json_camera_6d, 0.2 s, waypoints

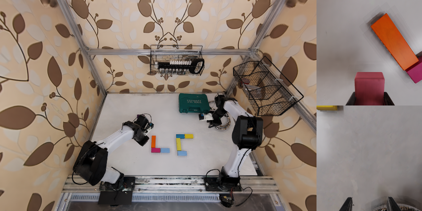R 369 133 942, -19 62 76, 1 -77 64, 40. L -101 235 870, 14 49 86, 76 51 -41, 28. Camera 889, -1 -63 -77
{"right": {"position": [0.369, 0.133, 0.942], "rotation": [-0.981, -0.132, -0.141, 0.012, -0.772, 0.635], "gripper": 0.040}, "left": {"position": [-0.101, 0.235, 0.870], "rotation": [0.637, -0.708, 0.304, 0.758, 0.505, -0.411], "gripper": 0.028}}

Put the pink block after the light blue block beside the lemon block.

{"right": {"position": [0.369, 0.133, 0.942], "rotation": [-0.980, -0.137, -0.145, 0.013, -0.769, 0.639], "gripper": 0.040}, "left": {"position": [-0.031, 0.235, 0.855], "rotation": [0.713, -0.650, 0.264, 0.684, 0.562, -0.465], "gripper": 0.000}}
